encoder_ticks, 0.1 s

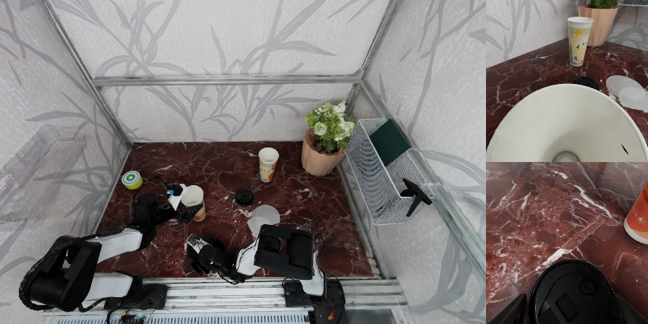R joints 76 112 40 34 17 13, 153 108 20, 47 66 -58, 82 -58 1, 84. L joints -14 78 19 40 34 11, 309 126 139, 61 -74 -28, -77 -64 1, 79. Camera -124 -66 894, 63 0 -77, -2 -100 -1
2911,3321,2501,2436,2245,2193,84,1884,2935,2265,2498,2438,2170,79

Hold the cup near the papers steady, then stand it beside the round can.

2907,3323,2507,2434,2245,2192,85,1884,2935,2265,2498,2438,2170,78
